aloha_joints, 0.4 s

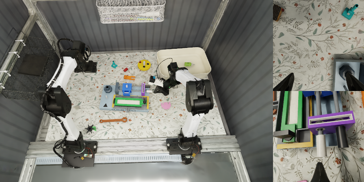R joints 6 105 69 -49 -40 -72, 323 -162 73, -1 65 -76, 98 -14 -13, 0. L joints -6 108 102 -62 0 -3, 442 260 175, 37 -3 -93, -6 -100 1, 83. Camera -182 -48 959, 50 1 -86, -3 -100 -3
[-0.099, 1.890, 1.786, -1.081, -0.007, -0.044, 0.90, 0.097, 1.833, 1.197, -0.859, -0.695, -1.257, 0.00]

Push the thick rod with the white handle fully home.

[0.013, 1.928, 1.753, -1.008, 0.034, 0.043, 0.91, 0.096, 1.833, 1.209, -0.857, -0.703, -1.259, 0.00]
